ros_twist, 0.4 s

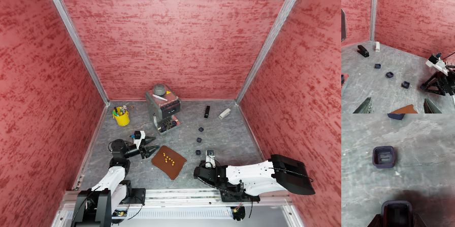R 159 -136 34, 69 2 -72, -1 -100 -5, 30. L 216 150 204, 37 -93 -2, -91 -37 18, 54. Camera -139 79 870, 64 -2 -77, -2 -100 1

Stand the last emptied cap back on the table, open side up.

right_twist: {linear: {x: 0.002, y: 0.002, z: 0.001}, angular: {x: 0.01, y: 0.00, z: -0.01}}
right_gripper: {position: 0.019}
left_twist: {linear: {x: 0.001, y: 0.000, z: 0.004}, angular: {x: 0.00, y: -0.02, z: 0.01}}
left_gripper: {position: 0.054}
